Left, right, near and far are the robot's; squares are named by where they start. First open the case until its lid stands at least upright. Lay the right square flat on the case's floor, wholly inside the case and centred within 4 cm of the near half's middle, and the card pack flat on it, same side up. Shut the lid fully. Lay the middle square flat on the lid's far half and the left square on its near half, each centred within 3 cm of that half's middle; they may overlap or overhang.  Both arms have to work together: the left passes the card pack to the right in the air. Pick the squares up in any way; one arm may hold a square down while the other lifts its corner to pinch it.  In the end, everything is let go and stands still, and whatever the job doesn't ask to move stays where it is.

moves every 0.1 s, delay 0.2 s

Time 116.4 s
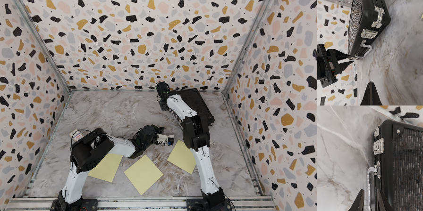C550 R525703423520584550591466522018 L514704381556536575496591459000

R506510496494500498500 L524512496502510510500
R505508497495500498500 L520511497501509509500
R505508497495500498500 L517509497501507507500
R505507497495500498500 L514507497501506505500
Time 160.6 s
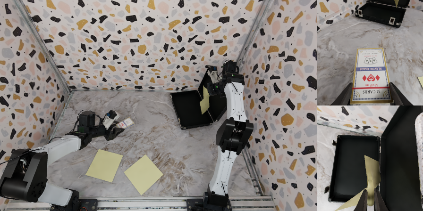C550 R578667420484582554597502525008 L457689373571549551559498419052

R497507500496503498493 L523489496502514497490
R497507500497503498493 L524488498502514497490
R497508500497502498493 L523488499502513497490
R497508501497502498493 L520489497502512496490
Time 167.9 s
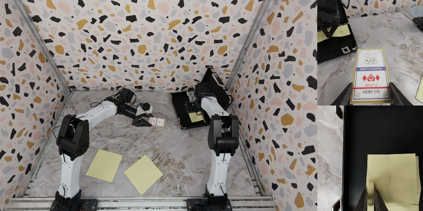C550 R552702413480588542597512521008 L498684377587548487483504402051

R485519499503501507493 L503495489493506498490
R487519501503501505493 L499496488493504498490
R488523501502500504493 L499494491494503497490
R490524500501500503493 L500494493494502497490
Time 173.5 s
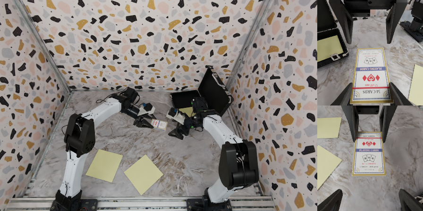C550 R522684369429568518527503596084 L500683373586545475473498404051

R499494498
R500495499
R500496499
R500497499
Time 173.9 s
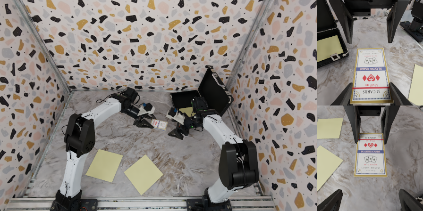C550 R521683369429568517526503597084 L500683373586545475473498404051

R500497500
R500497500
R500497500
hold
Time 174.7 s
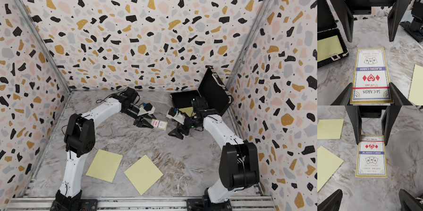C550 R521682369428568517526502597084 L500683373586545475473498404051

R494503503500500500492
R488504504501500500492
R481506507501501500495
R477509511
R480512513500503499500
R483516515499504498500
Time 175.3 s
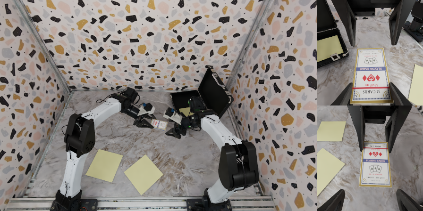C550 R516681368427566516523501597077 L500683373586545475473498404051

R492517514498505497482
R498514513499505497482
R502511510499504497490
R501511505498503498500
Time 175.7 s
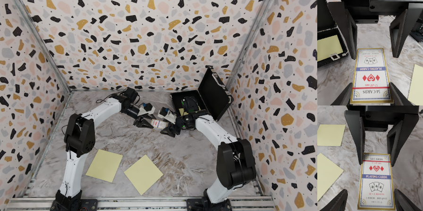C550 R510682370427566517523500597064 L500683373586545475473498404051

R501511505498502498500
R501511505498502498500
R502510504498502498485
R503506503499502498486
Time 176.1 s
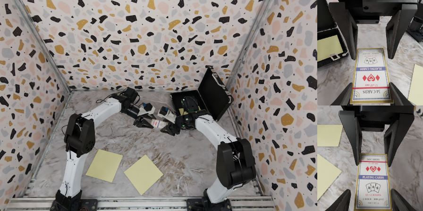C550 R510683371427566518525501597059 L500683373586545475473498404051

R502503501499501499492
R502503500499501499493
R502502500499501499460
R502502500499501499460
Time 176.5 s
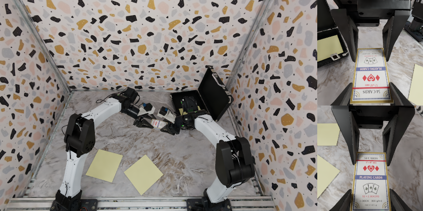C550 R511684372428567518525501597052 L500683373586545475473498404051

R502503500499501499460
R502502500
R502502500
R502502500 L500500499500500500530
R502502500 L500500499500500500530
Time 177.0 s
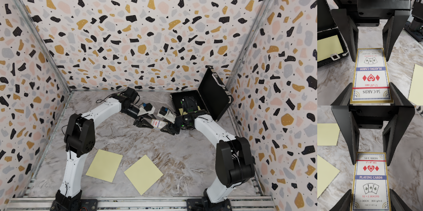C550 R511684372428567518525501597052 L500683373586545475473498404051

R502502500 L500500499499500500525
R499498499
R498495500501498502490 L499501498
R498495500502498502490 L499501498
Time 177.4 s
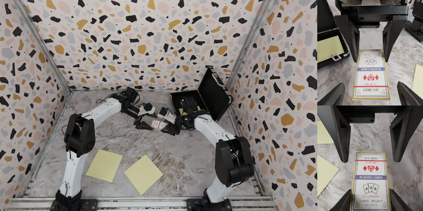C550 R512686372430569518527502596052 L500683374586545476473500404080

R504495498502501502490 L499501498
R510495497502504502490 L500500498
R522497497501510502490 L495500500502499501500
R534496499501516501490 L489499503506499502500
R541495510503521501490 L476499506513498504500
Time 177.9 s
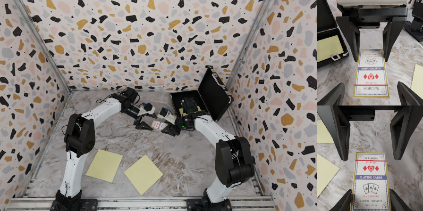C550 R513687371431570518529503596052 L500683374586545475473499404080

R542497519504523500490 L464496511519497506500
R530498519504518500490 L466493511519497505500
R528502524503518499490 L471491512522498505500
R528502529503519499490 L477495508523499506500
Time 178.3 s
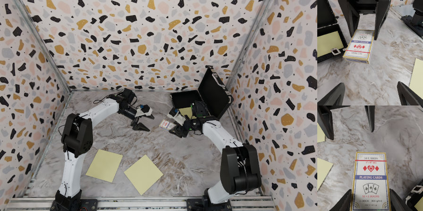C550 R525688372435570530547505588052 L495685374585548479474503403080

R528503529503518499490 L482500506521499507500
R531508532502520498490 L492503506522498507460
R532511534501521498490 L500506507524497507460
R529510531502519498490 L505506506523497506460
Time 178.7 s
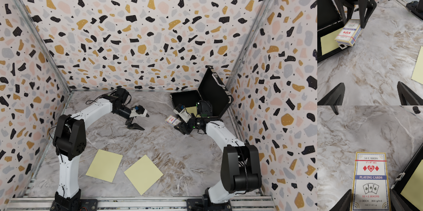C550 R533689379442570541561504579052 L489685375583554487474516405070

R532507534502520498490 L514506506525496506460
R534504538504521498490 L522505506527496506470
R531502536504519499490 L520503507524495505494
R533501539505520498490 L520501510525494505500
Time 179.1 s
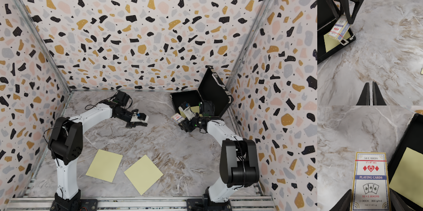C550 R541694386452573548575506566052 L490690374580561497473530408003

R534499541505521498490 L519501513526493504500
R531497539506519498490 L516499513524493504500
R534499539505520498490 L519498514525493504500
R536501539505521497490 L520498516526493504500
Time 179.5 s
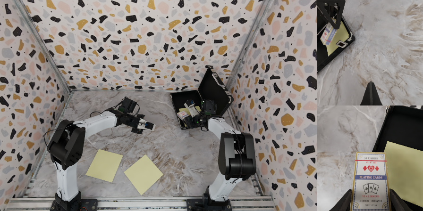C550 R549698394462574555585506552052 L497696372576565508471544415000

R533501538505519497490 L517497516525493503500
R531504534505520497490 L521500517527492503500
R529506531505519497490 L524503520530492504500
R524516526506515498490 L529508522532492505500
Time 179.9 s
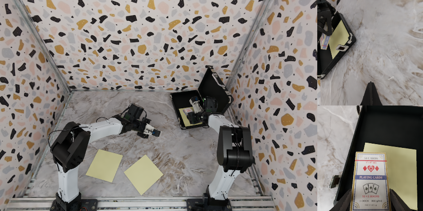C550 R557702402473576560593504536052 L504699372572566520469557424000

R520521522506510498490 L529512524531492506500
R515516517506507498490 L519514523524492505500
R511513512506505498490 L513511524522492504500
R508510509506504498490 L511504524522492503500
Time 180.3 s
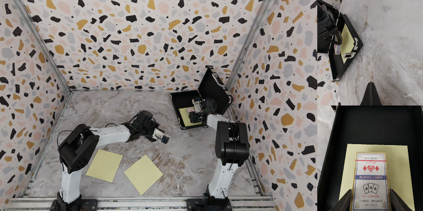C550 R562709407481576562597504525052 L514703373569563537467572439000

R507510507506503498490 L512502522521493502500
R507510506505502498490 L512501519519494502500
R507506506504502498490 L509497515515495501500
R507506506504502498490 L508494516514495500500
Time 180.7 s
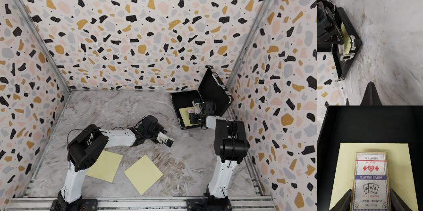C550 R562713408482575564597503524052 L518708377564560547465578449000

R507509504503502498490 L508491517514495499500
R507511503502502498490 L509493516514495499500
R506512501502502498490 L509494514512496499500
R506511500 L506493512510496499500
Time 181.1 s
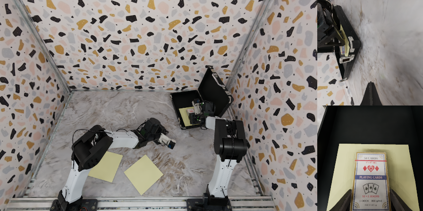C550 R562714409482573566597502524052 L520710378563558553463581455000

R506511499 L504490512509496498500
R504509498499502499526 L503488512508496498500
R501509497499502499526 L503489511507496498500
R501509496499502499522 L503490510506496498500
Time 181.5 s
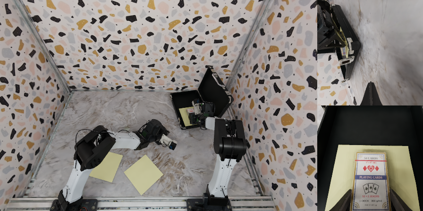C550 R562714410482572567597502524053 L521711379562556555462583458000

R501509496 L502491509506496498500
R504508497499503498500 L502493507505497498500
R504507498500503498500 L501496505504498499500
R504507498 L501498503
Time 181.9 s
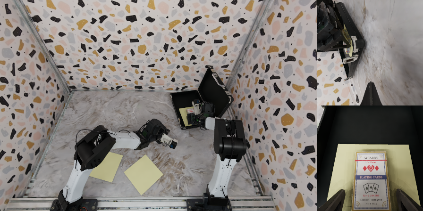C550 R562714410482573566597502523076 L522709380561554558464584460000

R503507498
R502506499
R501503501
hold
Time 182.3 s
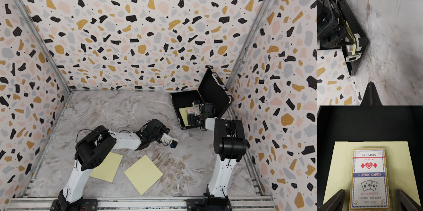C550 R563716409484573566598502522076 L522709381561552561465586462000

hold
hold
hold
hold
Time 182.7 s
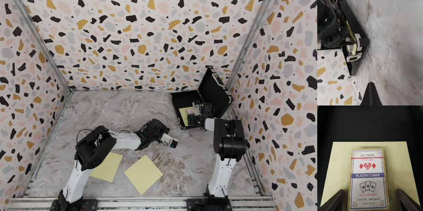C550 R563716409485573567598501521076 L522708382561551561465586462000

hold
R500493497 L502501500
R500486496 L504502501
R501472492 L507504502
R503457489501499500500 L509506502
R503452489 L507507501
R507448486503499500500 L508508502
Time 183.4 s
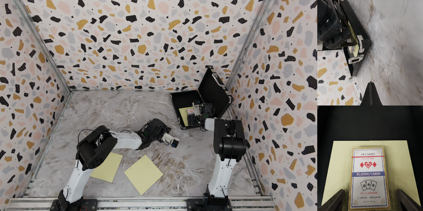C550 R563715408485573566598501521076 L524708382561550561466586463000

R509451480 L508509503
R510453476501499501500 L510509504
R515456470 L509510504498498502500
R517460465501499501500 L508510503497498502500
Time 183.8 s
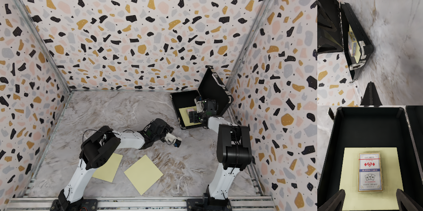C550 R564702405485572568598500521076 L528709384562549561466587464000

R517464463 L506509503497498502500
R519465464501497501500 L504509503497498502500
R521463468501496501500 L503509503497498501500
R522465469501496501500 L502509502497498501500
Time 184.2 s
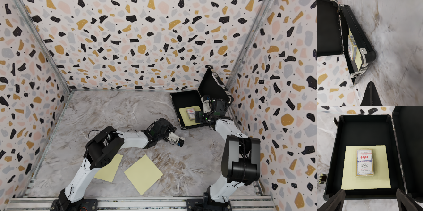C550 R570691397486570570598501519076 L532710385562550561466587464000

R524465474501496501500 L502508501497498501500
R526463480501496501500 L502508501497498501500
R529459486502495500500 L503507501497498501500
R531457493503495500500 L503507502497498501500
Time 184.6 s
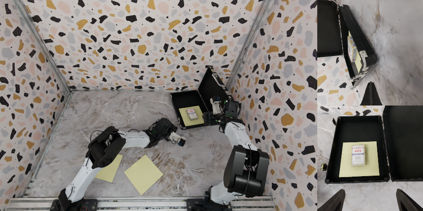C550 R579684389487571569598502518076 L534711386562550561465587464000

R531460496502494500500 L503507502497498501500
R531467499501494501500 L502507502497498501500
R530474503499494502500 L502508502497498501500
R528478505498495502500 L503508502497498501500
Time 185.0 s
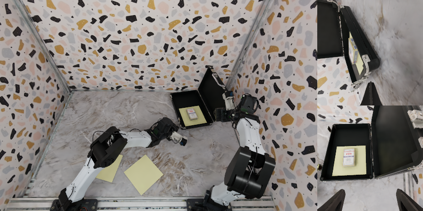C550 R592672389488568572599500517076 L536711387562550561465587465000

R517481503499495502500 L502508502497498501500
R506484512500495502500 L502508501497498501500
R497487521500495502500 L502508501496498501500
R493488534500496502500 L501507501497498501500
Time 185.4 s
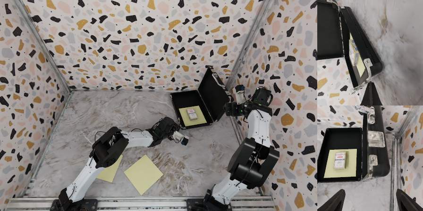C550 R602667393487569571598500518076 L538711388562549561465587465000

R488490538500497502500 L499507500497498501500
R486491532 L497508499497498501500
R490491523 L496508499497498501500
R490491508 L496507500497498501500
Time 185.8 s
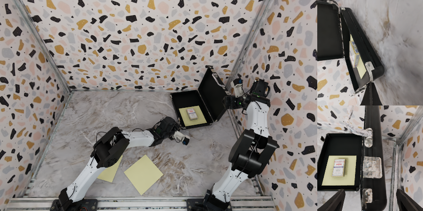C550 R601666404484569571598501522076 L539711388562550560465587465000

R486491499498501500500 L496508499497498501500
R476491492 L497507499497498501500
R468490488497501500500 L497506500
R461490484497501499500 L498504500
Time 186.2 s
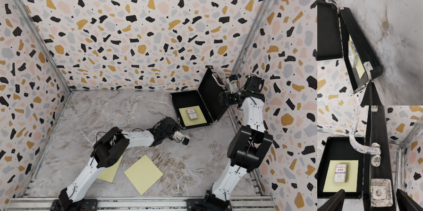C550 R597666409483570570598501522076 L539712388562550560465586463000

R452489481496499500500
R443493481495497502500
R440499480494497503500 L502498500
R448503481494497504500 L502498500
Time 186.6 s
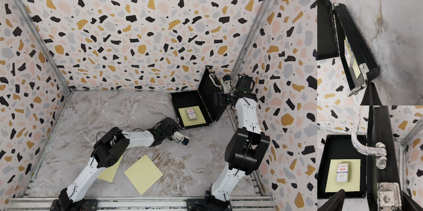C550 R590666408489572568598497518076 L538713388560553561465585461000

R449511481494497504500 L502498500
R449517481493497505500 L502498500
R454518481492497505500 L502498500
R453521480491497505500 L501498500
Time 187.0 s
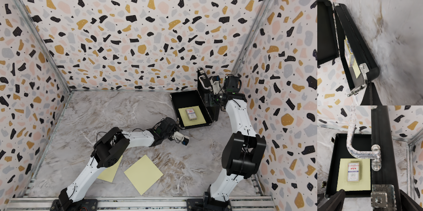C550 R577667406491573567598495518076 L538713388560553561465585461000

R455523479490498505500 L502498500
R456524478491499504500 L502498500
R457527478490499503500 L495496495
R460529479491500503500 L488494490
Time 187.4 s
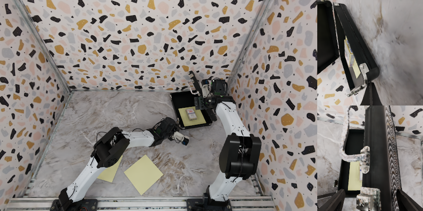C550 R564672404489576564598496521076 L538713388560553561465585461000

R464530480491502502500 L482493485
R477520484493502502500 L484487488
R482520487494502501500 L480469487503499497500
R485521490494502501500 L473466482503499497500
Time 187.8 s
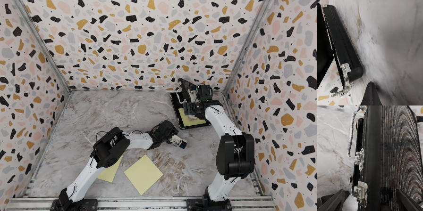C550 R550682399487580559597499523076 L535719385559555559463583460000

R481528490494502500500 L465465477503499497500
R484525490494501500500 L474464485504499496500
R486525491494501500500 L474461488502495493500
R490522494495501500500 L470463487499491491500
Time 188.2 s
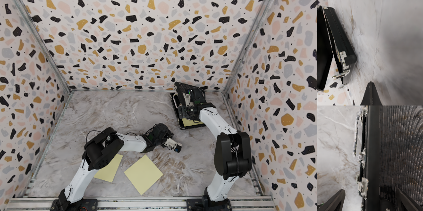C550 R545688397488582556597499522076 L526716377559556558462583459000

R492519496497502500500 L467468486497490491500
R492520496497501500500 L467466491497487490500
R493518496 L470467496497486489500
R495515497 L470471497497486490500
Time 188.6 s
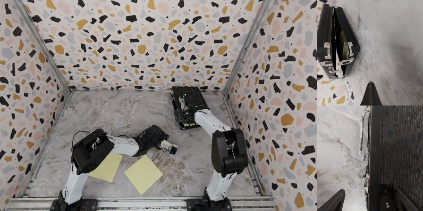C550 R541695396488585552597500522076 L519710371560554558468583455000

R496512498498501500500 L471474499497487492500
R497509498 L474478501498488493500
R497508499 L476480502499490495500
R498507499 L478483502499491496500
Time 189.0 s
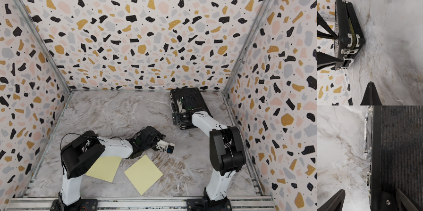C550 R539700395488586550598501522076 L514704369560552561480583448000

R498507498 L479484501499491496500
R498507498 L479483501499491497500
R498507498 L479484501500492497500
R498508498498500500500 L479485501500492497500
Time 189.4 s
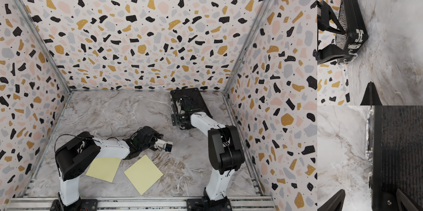C550 R538702395488586550598501522076 L511702368559552562486582445000

R499508497 L480488501500493499500
R500508496497500500500 L483489502500494499500
R501508495496500500500 L485489503501494500500
R501508494496500500500 L485490503501495500500
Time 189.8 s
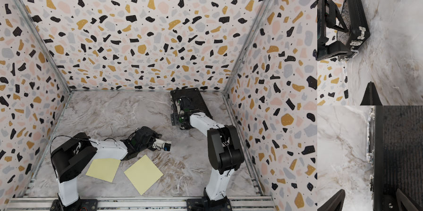C550 R537702396488585552598500522076 L509701367558551563490582444000

R501508494496500500500 L485491503501495501500
R501508494496500500500 L485491502501495501500
R501508494496500499500 L488492502501496501500
R501508494496500499500 L492496501
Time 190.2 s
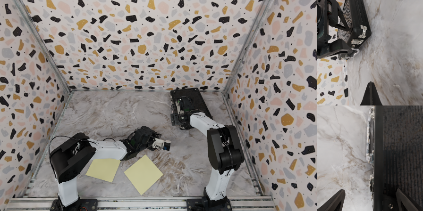C550 R537702396488584552598500522076 L508700368557551565491582443000

R502508494496500499500 L496502500
R502507494496500499500 L497505500
R501507494496500499500 L499503499
R501507495497500500500
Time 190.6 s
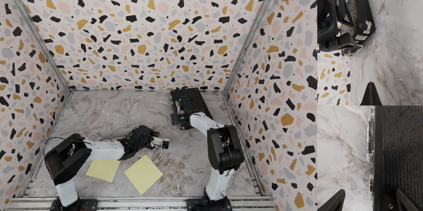C550 R537702396488584552598500522076 L506697368555550567493583444000

R501506496497500500500
R501506496497500500500
R501506496
R501506496
R501506496
R501506496
R501506496
R501506496497500500500
R501506496497500500500
R501491496 L494500500500498498540
R501476496 L488499500499496496540
R501466495498499500500 L474496501498491491540
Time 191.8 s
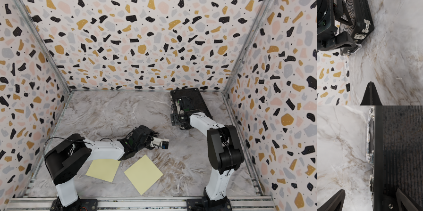C550 R537702396488585552598500522076 L505698368554551567492582444007

R500458496501497501500 L464488503499486487531
R498458502505496502500 L472484505501488487523
R492451496510493503468 L472481506501487485508
R486444488513490504468 L470483506500486484500
